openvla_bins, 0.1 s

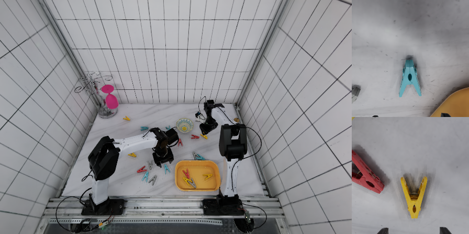R 201 97 987, -5 58 81, 82 -45 37, 45. L -59 267 847, 12 76 64, 94 -30 18, 49. Camera 887, 0 -64 -77

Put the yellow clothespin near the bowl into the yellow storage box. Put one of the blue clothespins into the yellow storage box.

128 128 128 128 128 128 125 128 128 128 128 128 128 140
